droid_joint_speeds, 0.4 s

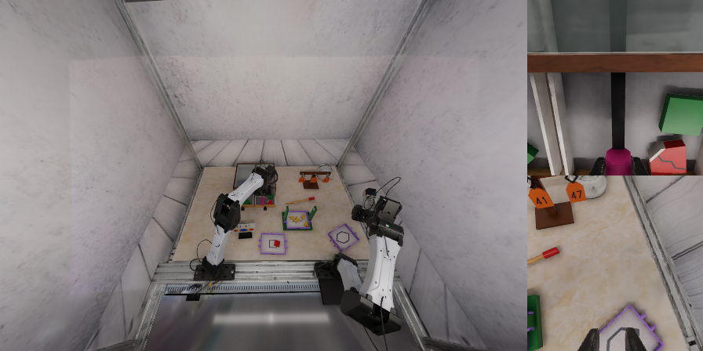R joints -30 47 58 -57 -10 -11, 217 -397 253, 68 -20 -70, -27 -96 1, 21. L joints -34 127 118 -76 -3 -34, 378 61 123, 12 0 -99, 0 -100 0, 15. Camera -117 59 902, 65 -1 -76, -1 -100 0

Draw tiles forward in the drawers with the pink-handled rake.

[0.00, 0.00, 0.00, 0.00, 0.00, 0.00, 0.77, 0.02, 0.08, 0.13, -0.05, 0.00, 0.02, 1.00]
